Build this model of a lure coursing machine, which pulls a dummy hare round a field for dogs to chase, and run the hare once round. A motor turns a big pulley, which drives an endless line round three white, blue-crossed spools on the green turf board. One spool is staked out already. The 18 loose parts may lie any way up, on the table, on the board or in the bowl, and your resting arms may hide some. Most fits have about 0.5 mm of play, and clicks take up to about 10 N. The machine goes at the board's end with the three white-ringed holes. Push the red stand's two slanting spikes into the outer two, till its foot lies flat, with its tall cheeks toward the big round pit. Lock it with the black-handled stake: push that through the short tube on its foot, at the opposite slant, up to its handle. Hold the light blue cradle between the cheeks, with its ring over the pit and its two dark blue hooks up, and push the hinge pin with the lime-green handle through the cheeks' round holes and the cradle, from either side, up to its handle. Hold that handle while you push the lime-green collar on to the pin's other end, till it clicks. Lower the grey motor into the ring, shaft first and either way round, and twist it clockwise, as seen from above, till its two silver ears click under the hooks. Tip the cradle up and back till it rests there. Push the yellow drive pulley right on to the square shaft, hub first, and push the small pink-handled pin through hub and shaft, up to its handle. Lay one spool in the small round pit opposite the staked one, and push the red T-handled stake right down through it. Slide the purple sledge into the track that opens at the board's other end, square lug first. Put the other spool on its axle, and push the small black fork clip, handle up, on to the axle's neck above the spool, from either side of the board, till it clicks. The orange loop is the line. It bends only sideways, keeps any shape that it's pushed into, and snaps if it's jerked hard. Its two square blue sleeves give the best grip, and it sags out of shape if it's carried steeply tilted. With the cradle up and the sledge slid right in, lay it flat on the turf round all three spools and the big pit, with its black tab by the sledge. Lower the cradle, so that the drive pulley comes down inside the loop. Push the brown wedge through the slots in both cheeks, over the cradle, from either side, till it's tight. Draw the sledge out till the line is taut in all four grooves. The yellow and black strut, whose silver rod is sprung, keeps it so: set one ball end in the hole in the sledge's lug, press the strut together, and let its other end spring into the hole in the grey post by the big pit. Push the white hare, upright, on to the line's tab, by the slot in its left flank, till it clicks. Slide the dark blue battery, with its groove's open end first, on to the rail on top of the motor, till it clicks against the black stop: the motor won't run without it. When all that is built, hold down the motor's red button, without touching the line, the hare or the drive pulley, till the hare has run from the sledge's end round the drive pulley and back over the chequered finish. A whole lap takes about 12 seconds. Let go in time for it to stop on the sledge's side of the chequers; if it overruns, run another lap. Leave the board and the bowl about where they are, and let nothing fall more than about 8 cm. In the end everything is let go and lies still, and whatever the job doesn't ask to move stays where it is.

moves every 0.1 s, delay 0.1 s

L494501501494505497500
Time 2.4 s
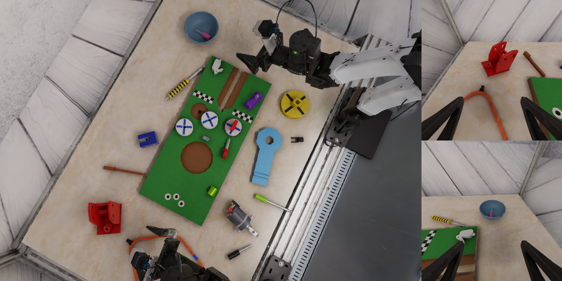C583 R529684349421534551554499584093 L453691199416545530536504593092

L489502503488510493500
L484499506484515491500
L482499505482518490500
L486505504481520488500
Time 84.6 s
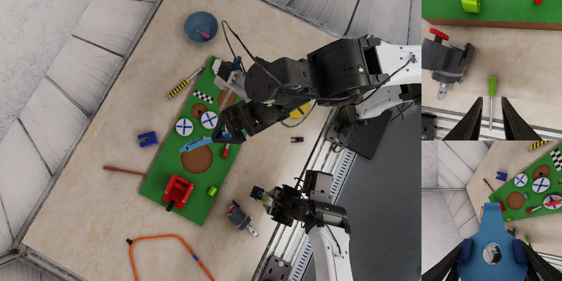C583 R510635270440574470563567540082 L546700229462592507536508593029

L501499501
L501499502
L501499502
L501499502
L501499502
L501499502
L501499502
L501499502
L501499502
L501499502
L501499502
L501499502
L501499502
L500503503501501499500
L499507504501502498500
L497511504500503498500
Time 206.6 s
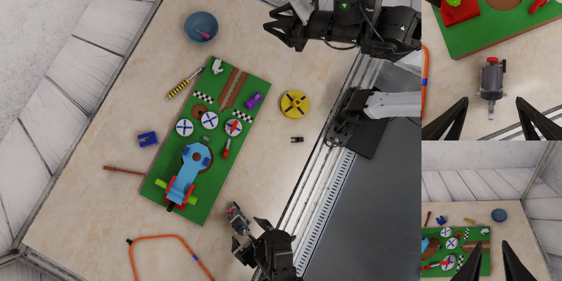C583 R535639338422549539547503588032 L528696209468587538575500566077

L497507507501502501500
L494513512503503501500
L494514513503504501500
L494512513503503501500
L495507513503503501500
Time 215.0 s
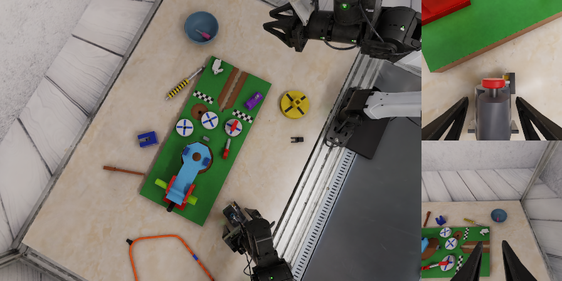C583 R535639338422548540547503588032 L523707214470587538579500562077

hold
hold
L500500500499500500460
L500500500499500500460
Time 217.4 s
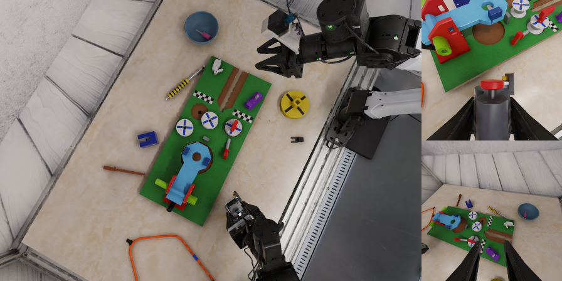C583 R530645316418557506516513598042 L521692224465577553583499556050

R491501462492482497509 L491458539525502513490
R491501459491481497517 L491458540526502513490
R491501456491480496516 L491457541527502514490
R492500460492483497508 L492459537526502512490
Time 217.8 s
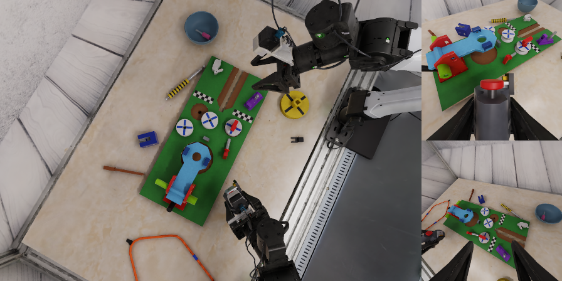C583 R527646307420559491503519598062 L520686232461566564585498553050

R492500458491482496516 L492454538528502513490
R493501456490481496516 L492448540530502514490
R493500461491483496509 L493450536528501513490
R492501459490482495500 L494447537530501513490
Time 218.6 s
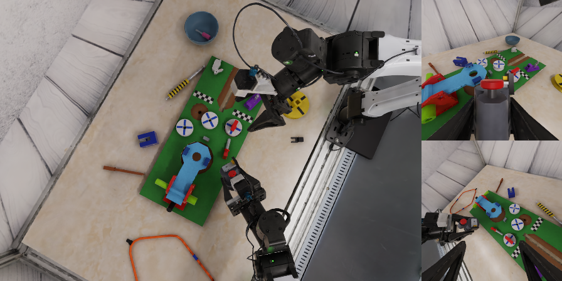C583 R521650283434561456473535589086 L517678249455538581588500548050

R496498467492486496500 L496442528531500512490
R497499472493488496500 L497443525530500511490
R499499478494490497500 L497441522530500510490
R499498481495491497500 L498442521529500510490
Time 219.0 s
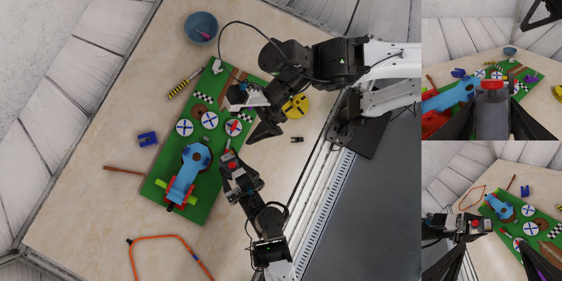C583 R520651276441560447465540585086 L515676256454527585588501548050

R499497483496492497500 L499442519527500509490
R499497486496493498500 L499443515525500508490
R501497489497495498500 L500444514524500507490
R501498492497496498500 L500448513523500506490
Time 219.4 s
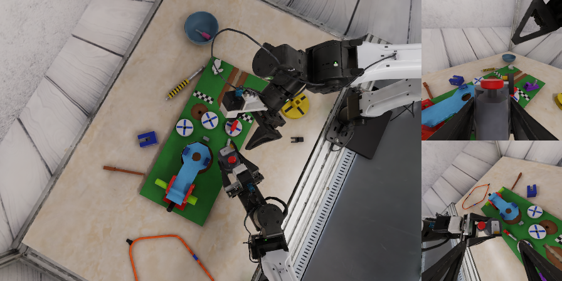C583 R519651272445560442461543582086 L515673260453516587588501547050

R501498493498496498500 L500454514522500506490
R501498493498496498500 L500456514521501506490
R501498493498496498500 L501456511520501506490
R501498494498497499500 L502454508520501505490
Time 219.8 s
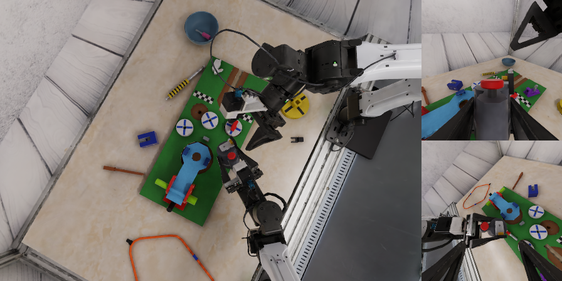C583 R519651271446560441461544581086 L514673263453512587588501548050

R502499496 L502453505519501505490
R501499498 L502455505518501504490
L502457504517501504490
L502458504517501503490
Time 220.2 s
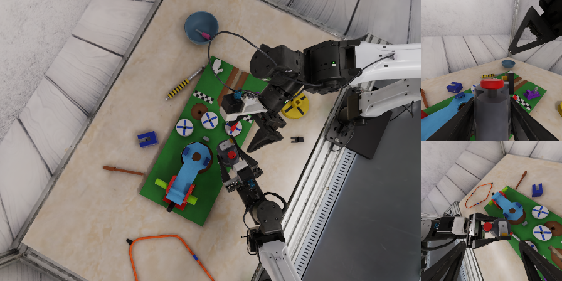C583 R519651270448559439459545579086 L514671264453509588588501547050

L502461503516501503490
L502467502514501503490
L502474500511500502490
L502481499508500501490
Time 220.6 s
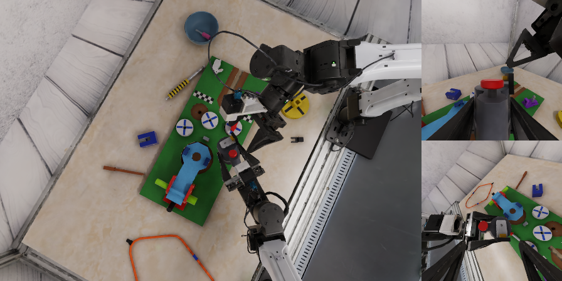C583 R519651270448559439459546579086 L514665265453500588588499547050

L501487499505500501490
L500492499503500500490
L499495499
L499496499
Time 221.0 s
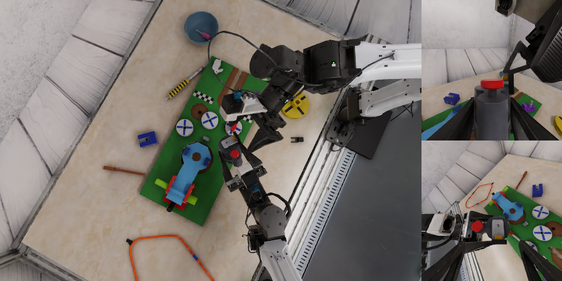C583 R519651270448559439459546579086 L515662265453496588589497546050

L499498499
hold
hold
L499502500
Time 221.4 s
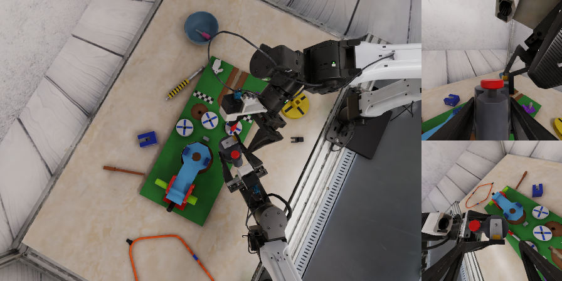C583 R519651270448559439459546579086 L515661265453494588589497546050

L500502500
L500502500
L500502500
L500503500
L500503500
L500503500
L500502500
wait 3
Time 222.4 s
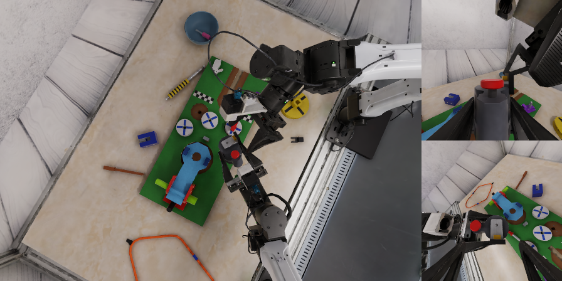C583 R519651270448559439459546579086 L515661265453495588589497546050

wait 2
R498502497
R495505494502501500500
R493506492503501499500
R493508491503501499500
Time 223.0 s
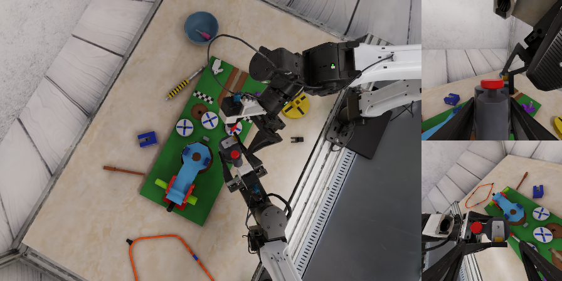C583 R519651268448560439458544579086 L515661265453495588589497546050

R492507492
R492504493502501500500
R493502496
R493503497
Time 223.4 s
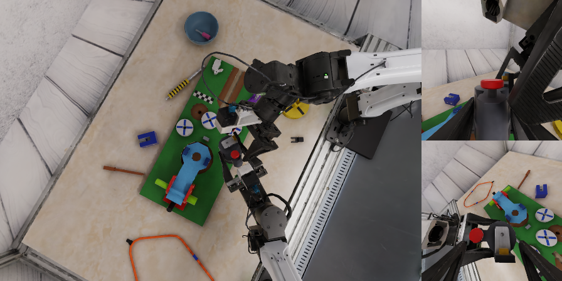C583 R517653265449562440457542580086 L515661265453495588589497546050

R494503497
R494503496
R495505496
R495506496
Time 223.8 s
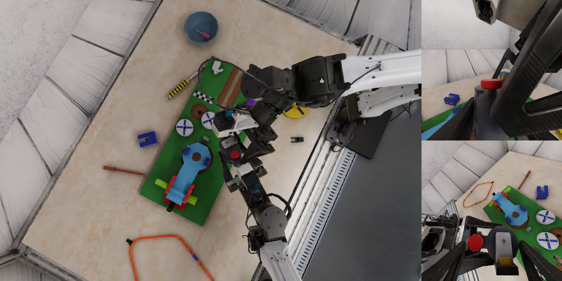C583 R515654263449562441457541580086 L515661265453495588589497546050

R496507497500502498500
R497507498
R499506500
R499504501
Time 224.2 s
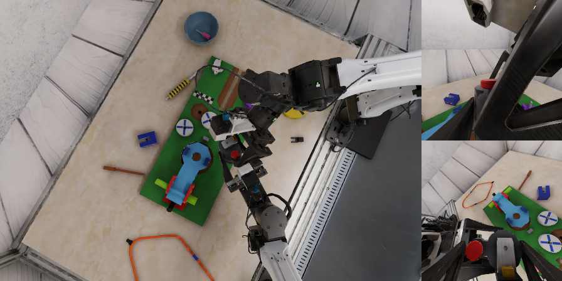C583 R514655262449562441457541580086 L515661265453495588589497546050

R500502501
R500502501
R500502501
R500502501
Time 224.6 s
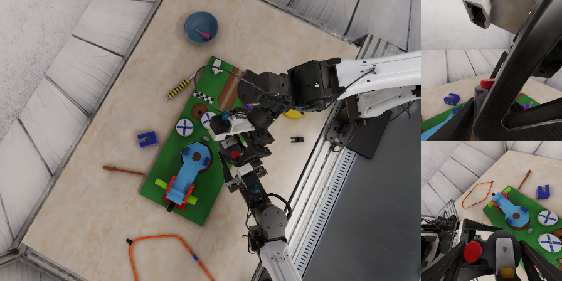C583 R514656262449562441458542581086 L515661265453495588589497546050

R500502501
R501502500
R501502500
R501502500
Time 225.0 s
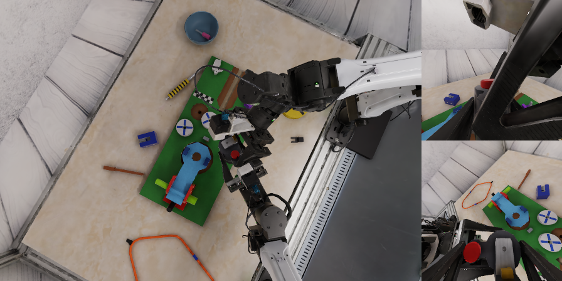C583 R514656262448562441459542581086 L515661265453495588589497546050

R501502500
R501502500
R501502500
R501502500
R501502500
R501502500
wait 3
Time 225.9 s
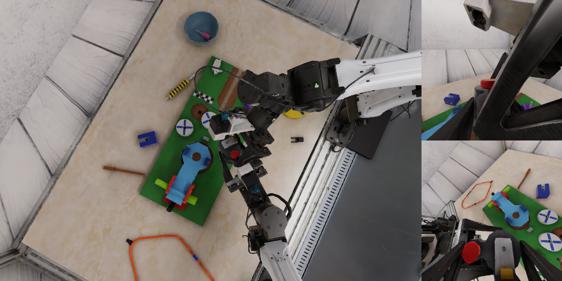C583 R514656262449563442459542581086 L515661265453495588589497546050

R500500500500500500460
R500500500500500500460
R500500500500499500460
R500500500500499500460
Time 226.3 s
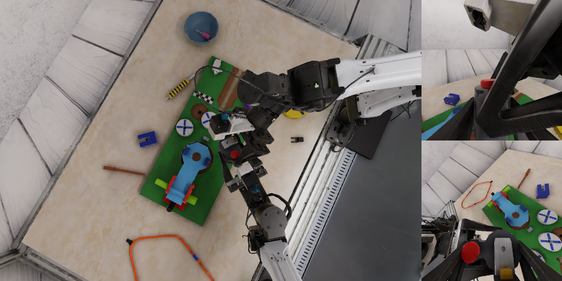C583 R514656262449563442459542581076 L515661265453495588589497546050

R500499500499500500460
hold
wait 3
L500500500500500500514
L500500500500500501513
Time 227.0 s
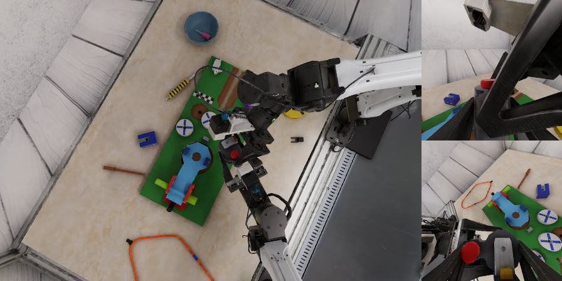C583 R514656262449563442459542581076 L515661265453495588589497546050

L500500500500500500512
R499496499 L500509501497500500500
R499493499 L499514502495499499500
R499493499 L499514502495499499500
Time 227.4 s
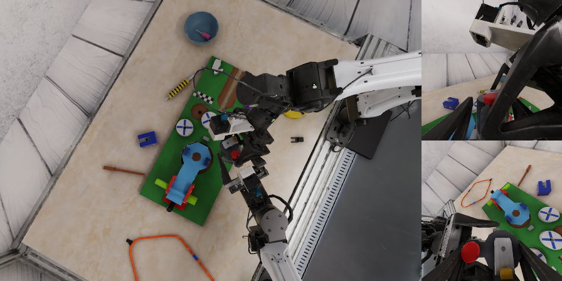C583 R514658262450564442461543581076 L515658265454491588589495546062

R499493499 L499514501495499499500
R498493499 L498514501495499499500
R499493499 L498513501496499499500
R499493499 L499513501496500499500
R499493499 L500511501496500500500
R499494499 L500507500
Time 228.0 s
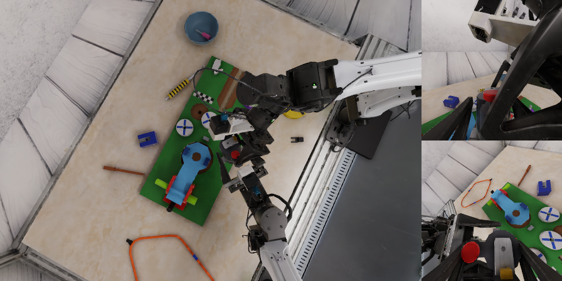C583 R514658262450564442460543581076 L515660265453493588588496547062

R499494499 L500503500
R499494499 L500502500
R499495500
R499495500
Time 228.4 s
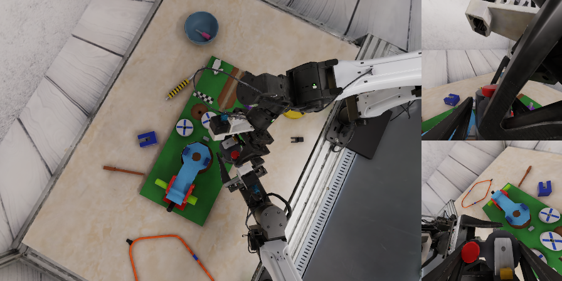C583 R514658262450563441460543581076 L514661265453495588588496547062

R499495500
R500496500
R500496500
R500496500
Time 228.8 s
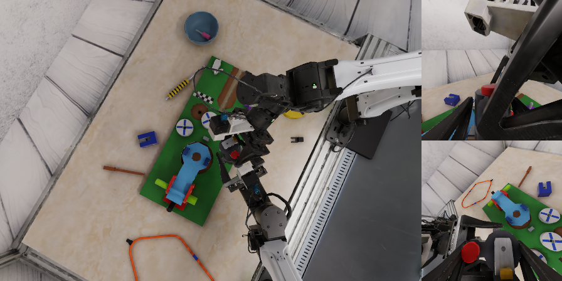C583 R514658262450563441460543581076 L514661265453495588588497547062

R500496500
R499498500
hold
hold
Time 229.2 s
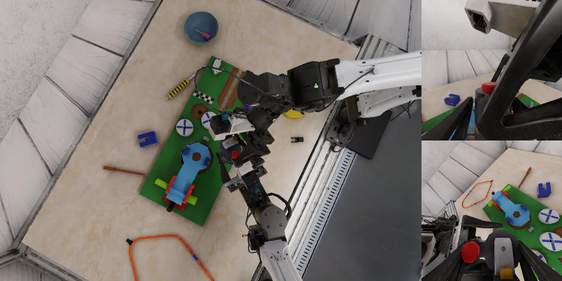C583 R514657262449563441459543581076 L514661265453495588588497547062

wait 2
L503500493
L505500488
L507500484
L506495487
L506494489
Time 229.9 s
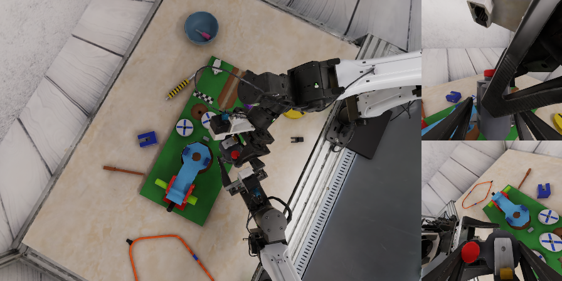C583 R514657262449562441459543581076 L515663263453496588588498547062

L505493490
L506494489
L506492489
L506492489
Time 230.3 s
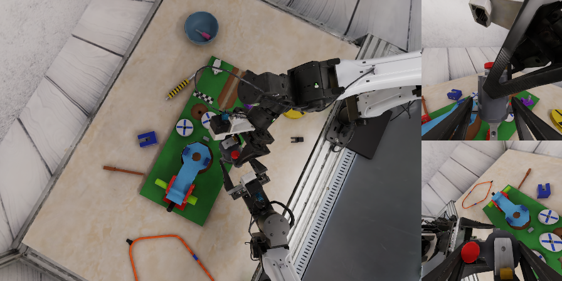C583 R514657262449562441459543581076 L517664260454497588589498546062

L505492490
L504492492
L502492494
L501492496
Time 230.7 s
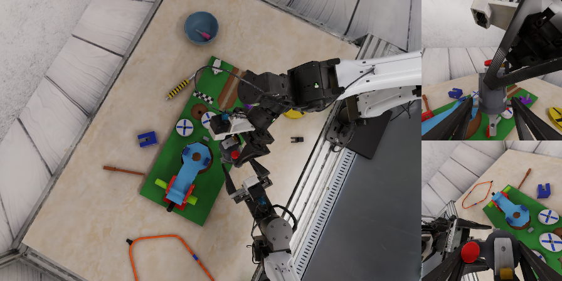C583 R514657262449562441459543581076 L518664259454496588589498546062

L501493496
L501493496
L501493496
L501493497
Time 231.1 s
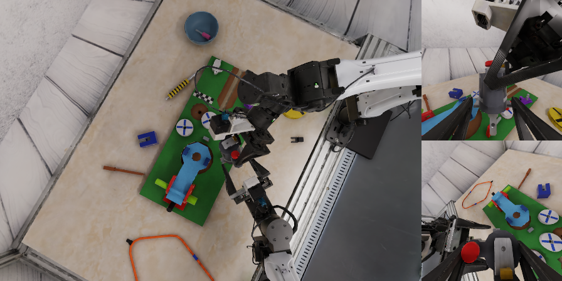C583 R514657262449562441459543581076 L518663258453496588588498547062

L501495499
hold
hold
hold
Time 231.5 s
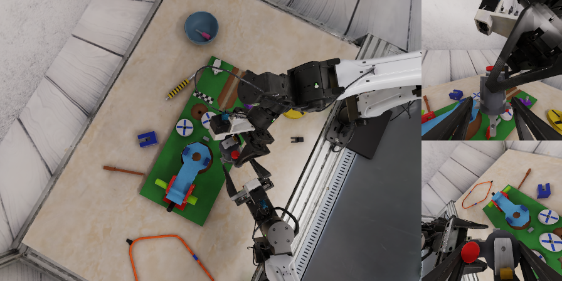C583 R514657262449562441459543581076 L518661257453494588588497547062

L504504490497500499500
L508507479494499499500
L507499472493498499500
L502492472493497499500
R500503502502500499490 L497488474492496499500
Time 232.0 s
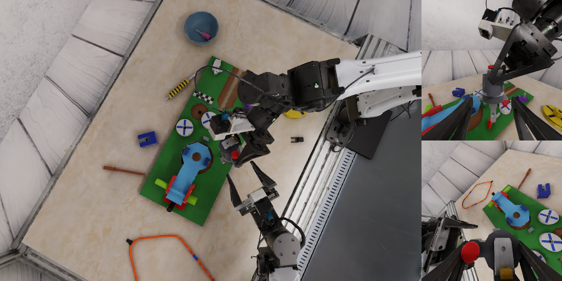C583 R514657262449562441459543581076 L521660252453494588588497546062

R501505504503501499490 L496493474489496498500
R491494503508501502490 L496498475487496498500
R481484502513502505490 L495498477486495498500
R468476498518502510490 L495494478487495498500
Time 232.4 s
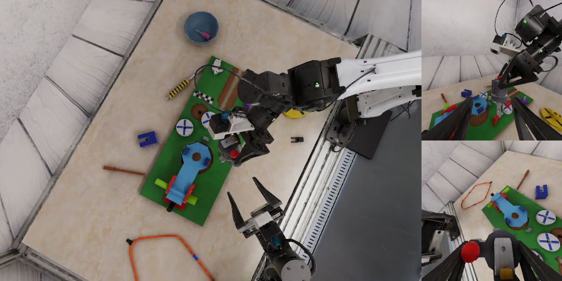C583 R512654263447563443459540582076 L520649241450493586586496550062

R463478496522502512490 L495490478488495498500
R462496495523503511490 L495488476488495498500
R461512497524504510490 L496488476488495498500
R467531500522504507490 L496487475489495498500
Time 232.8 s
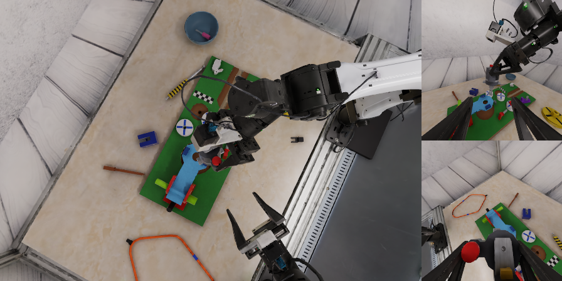C583 R500643259437562453454519587076 L519640232446496584584497554062

R471538501519504506490 L496487475489495497500
R479536503515503505490 L495488474489494497500
R486535503512503504490 L496486473489494497500
R492529504508502502490 L496485472490493497500
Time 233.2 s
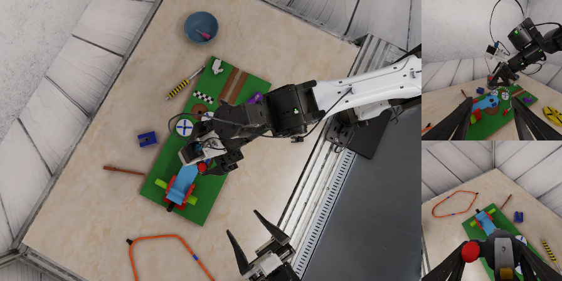C583 R494651257433565463455504589076 L518633225442500582582499558062

R494522503506502501490 L495484471490493496500
R495516503505502500490 L494484470490492496500
R496513503504501500490 L493484469491492496500
R497514502504501500490 L494485469491492496500
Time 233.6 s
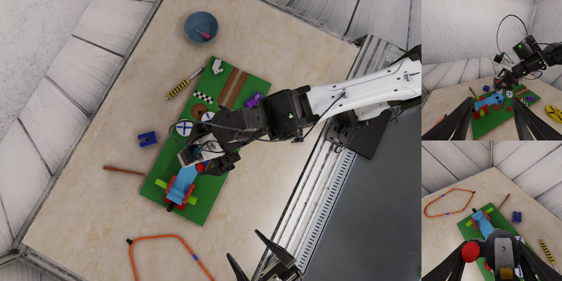C583 R492654258432565466456500590076 L518623216437505578578501563062

R498514502504501500490 L493485469490491495500
R499513502503501499490 L494484472490492495500
R500511502503501498490 L493485475489492494500
R500506501 L487490480488491493500
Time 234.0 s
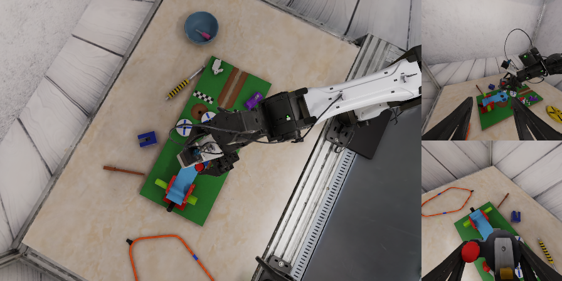C583 R492657258431566468456498590076 L516613206432509573573500568062

R501502501 L481492483488490493500
L470500485488487492500
L466507490490487491500
L467515497491491491500
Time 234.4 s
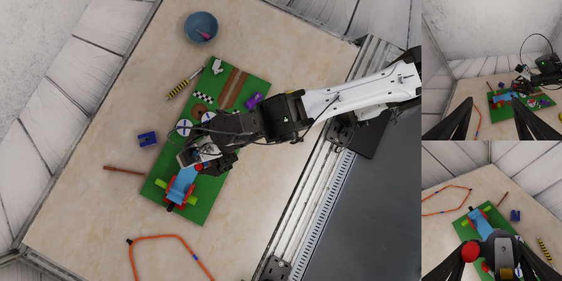C583 R491658258432566470457496590076 L510607199423516562563501578062

L469518504492496492500
L470518507494498493500
L470517509496499494500
L469518511497499495500
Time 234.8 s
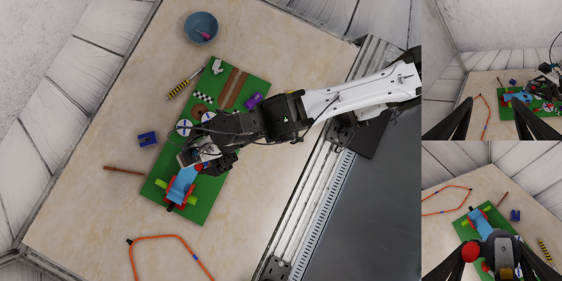C583 R491658258432566470457496590076 L496612196416528546549504587062

L467519510498498495500
L466518508499498496500
L465517507500497497500
L465516506500497497500
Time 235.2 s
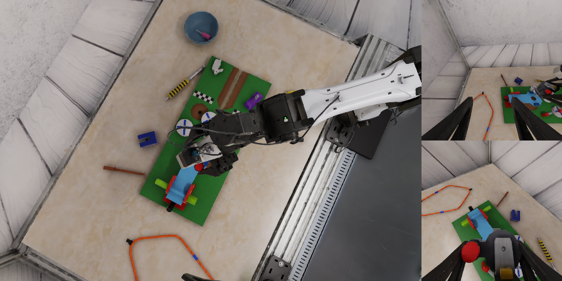C583 R491658258432566470457496590076 L487618197415534541545505589062

L465516506501497498500
L465517505501497498500
L467517504501498499500
L476510503
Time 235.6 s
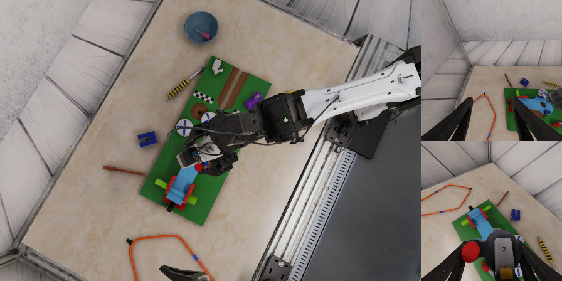C583 R492658258432567470457497590076 L476626198415538535540504592062

R500498500 L479508503501499500500
R500498500 L483506502
L482506502501499500500
R500498500 L483510501
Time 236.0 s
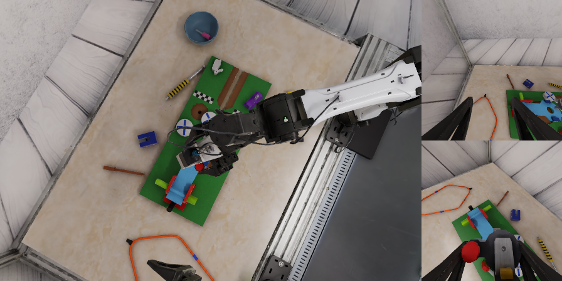C583 R492658258432567470457497590076 L470630199415539534539504592062

R500498500 L488507501
R500498500 L490507500501499499500
R500498500 L491506500
R500498500 L489508500500499498500
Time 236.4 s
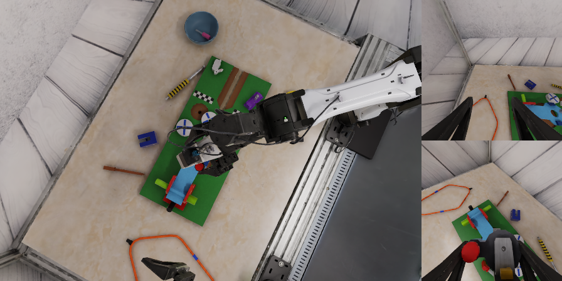C583 R492658258432567470457497590076 L467632199415540533538504592062

L489510499500498497500
R500498500 L489510499500499497500
L491507499
R500498500 L493505499
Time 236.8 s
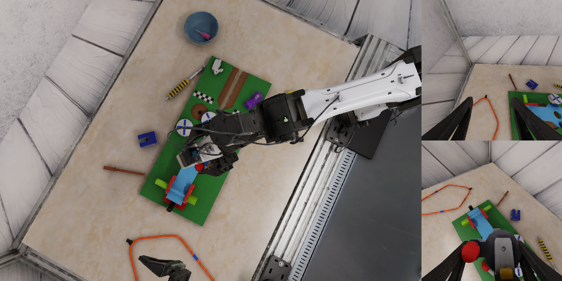C583 R492658258432567470457497590076 L465634199415541532537504593062

L495504500
L495504499
L495504499
L495504499
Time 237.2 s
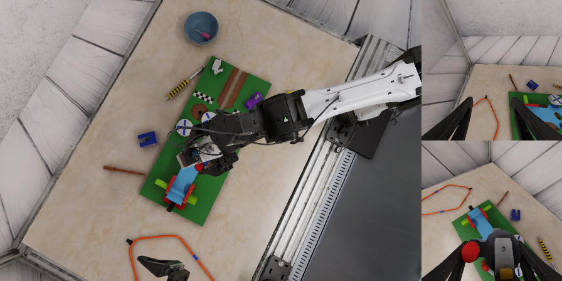C583 R492658258432567470457497590076 L464634199415541532537504593062

L497504500
L498502500
hold
hold
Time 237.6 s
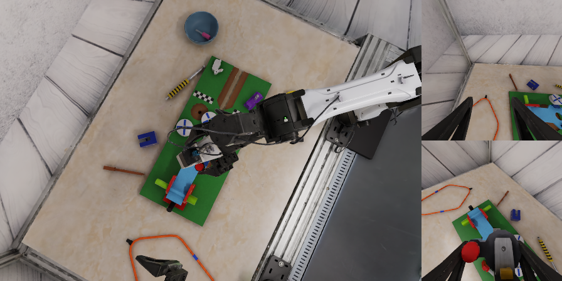C583 R492658258432567470457497590076 L463635199415542532537504593062

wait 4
R499504499499500501490
R498511499499499502490
R498518499
R497522499
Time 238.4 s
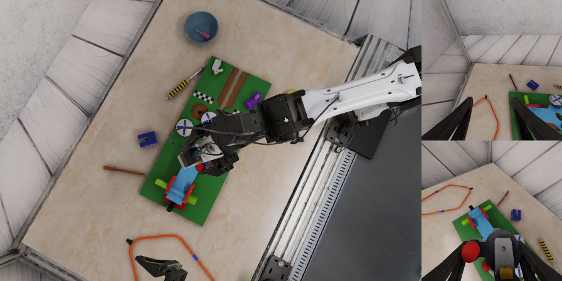C583 R492660258432567469456497590076 L463635199415542532537503593062

R495522498
R494520497
R494519498500499503490
R494519498
